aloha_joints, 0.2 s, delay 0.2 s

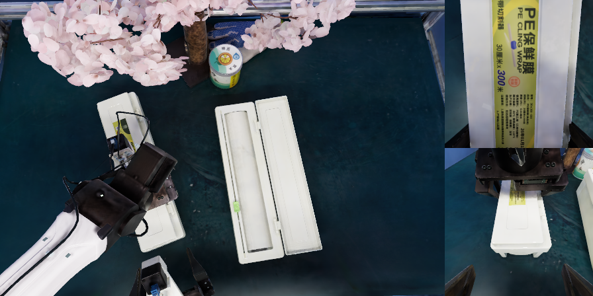R joints 91 109 69 -20 54 54, 133 109 106, 81 28 -51, 34 -94 2, 91. L joints -33 89 60 -44 -14 -52, 287 160 80, 34 6 -94, 33 -94 6, 86. Camera 151 3 769, 30 -1 -95, -3 -100 0
[-0.581, 1.556, 1.042, -0.772, -0.245, -0.907, 0.89, 1.582, 1.896, 1.210, -0.346, 0.951, 0.936, 0.94]

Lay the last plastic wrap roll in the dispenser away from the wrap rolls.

[-0.570, 1.604, 1.017, -0.806, -0.161, -0.904, 0.47, 1.582, 1.895, 1.210, -0.346, 0.951, 0.936, 0.95]
